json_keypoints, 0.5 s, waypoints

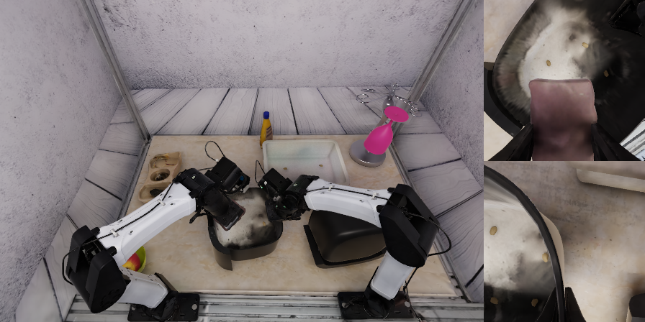R 263 -44 93, 29 12 -95, 18 -98 -7, 3. L 221 114 178, 25 -20 -95, -67 -74 -2, 53. Camera -176 53 880, 65 2 -76, 0 -100 -3
{"right": {"points": [228.2, -58.7, 207.3, 261.2, -32.5, 94.3, 265.4, -55.5, 92.6]}, "left": {"points": [190.9, 138.1, 291.6, 196.2, 87.4, 177.1, 244.8, 141.3, 178.5]}}

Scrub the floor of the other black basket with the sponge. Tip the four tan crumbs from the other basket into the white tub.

{"right": {"points": [228.6, -57.3, 208.5, 261.8, -32.4, 95.5, 265.4, -52.0, 94.0]}, "left": {"points": [189.8, 108.3, 220.2, 209.9, 74.0, 105.8, 230.7, 98.8, 106.6]}}
